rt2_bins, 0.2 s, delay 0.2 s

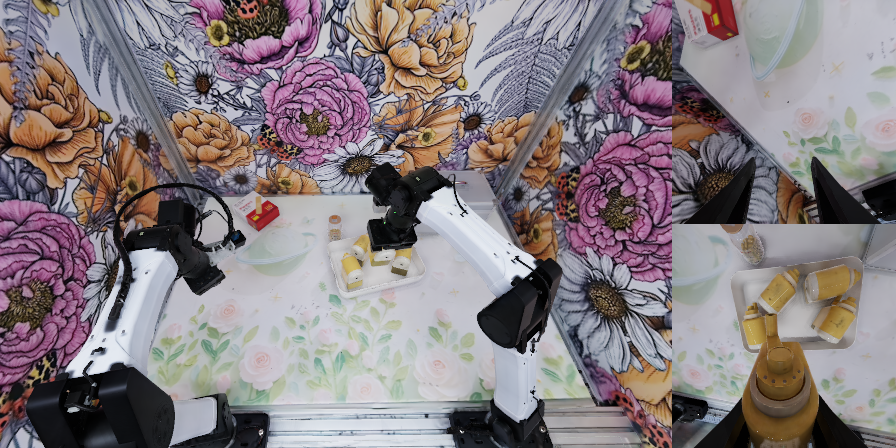R 360 -64 207, 16 12 -98, 17 -98 -9, 48. L 301 358 188, 33 6 -94, -72 -63 -29, 57. Camera -62 58 798, 65 -1 -76, -1 -100 0

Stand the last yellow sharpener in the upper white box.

0 130 129 117 125 133 127 172 128 128 128 128 128 128 98
